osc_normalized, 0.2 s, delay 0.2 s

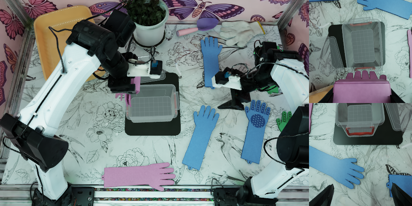R 339 -226 127, -2 64 -76, 100 3 0, 91. L 330 67 226, 2 -32 -95, -100 4 -4, 63. Camera 5 5 864, 38 0 -93, 0 -100 1

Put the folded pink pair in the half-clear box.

[0.000, 0.000, 0.000, 0.000, 0.000, 0.000, -1.00, -0.005, -0.036, -0.030, 0.007, 0.031, 0.007, -0.10]
